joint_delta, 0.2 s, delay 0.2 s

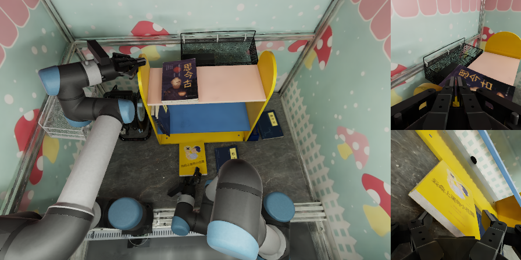R joints -106 -59 142 -181 -156 25, 195 36 70, 89 -20 -40, 20 -62 76, 73. L joints -187 -106 114 -164 -134 19, 466 211 553, 56 -77 -29, -81 -59 -1, 4. Camera -103 46 1075, 48 -3 -88, -4 -100 1

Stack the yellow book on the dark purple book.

R486562518218560005467 L500502502507502500499
